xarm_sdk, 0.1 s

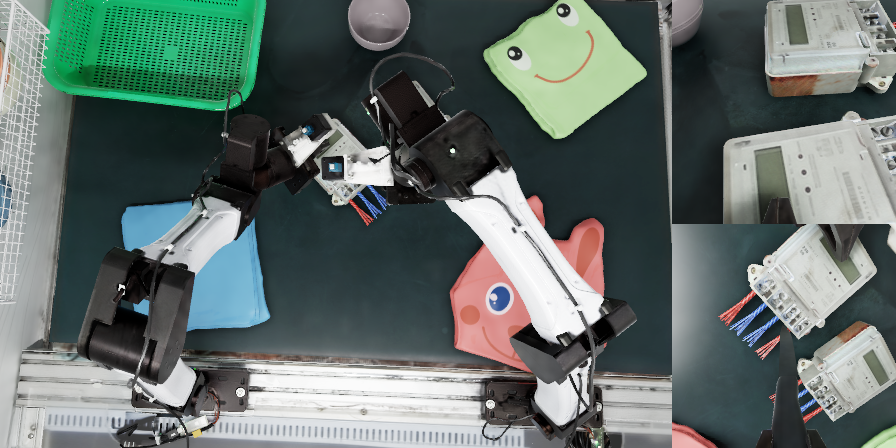R 359 -19 201, 15 13 -98, 98 8 16, 18. L 429 97 63, 48 -67 -56, -82 -58 -2, 0. Camera 175 59 940, 13 1 -99, 4 -100 0
right.set_servo_cartesian([358.6, -19.0, 201.3, 170.5, -6.9, 95.9])
right.set_gripper_position(162)
left.set_servo_cartesian([428.9, 96.6, 63.5, -177.9, -55.6, -56.5])
left.set_gripper_position(0)

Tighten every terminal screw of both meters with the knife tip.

right.set_servo_cartesian([362.0, -7.6, 215.0, 167.7, -9.7, 98.1])
right.set_gripper_position(0)
left.set_servo_cartesian([424.0, 99.0, 54.8, -180.0, -53.7, -54.6])
